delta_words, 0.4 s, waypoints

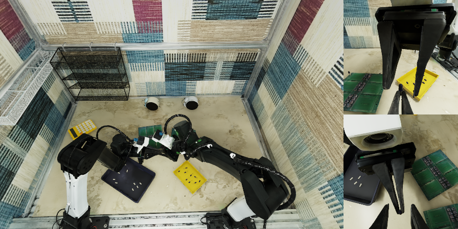R -51 747 401, -72 66 23, 31 1 95, 30. L -66 772 404, 100 0 -6, -6 -1 -100, 3. Camera 884, 0 77 63, 100 1 0

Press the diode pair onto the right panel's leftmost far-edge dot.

R tipaway 0 close 15 L down 1 tipaway 0 close 3
